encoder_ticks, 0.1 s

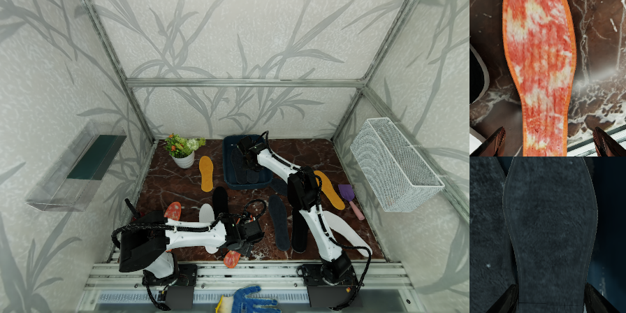R joints 33 143 126 -54 18 30, 497 -41 55, 43 -9 -90, -2 -100 9, 61. L joints -72 88 49 -40 -10 -48, 110 43 49, 20 -11 -97, -40 -92 2, 79. Camera -119 57 878, 64 0 -77, 0 -100 0
2428,3676,3486,1435,2253,2393,61,1234,3051,2602,1590,1931,1500,79

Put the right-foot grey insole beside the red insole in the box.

2420,3669,3474,1454,2232,2380,44,1235,3061,2602,1598,1920,1500,80
